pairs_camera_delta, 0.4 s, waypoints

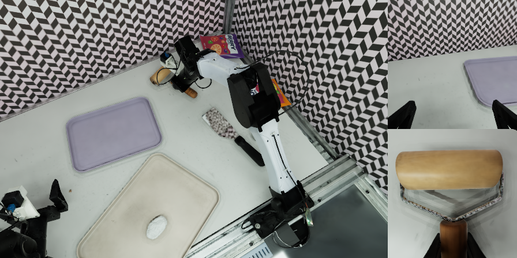R -61 -173 986, -39 14 91, 60 -71 37, 27. L -427 164 700, -28 -76 59, 96 -24 14, 93. Camera 804, -1 -47 -88

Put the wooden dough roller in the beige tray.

R: position x=+1 y=-16 z=-33 rotation rx=-0.6 ry=+0.2 rz=+0.1 grip=-17 | L: position x=+0 y=+0 z=+0
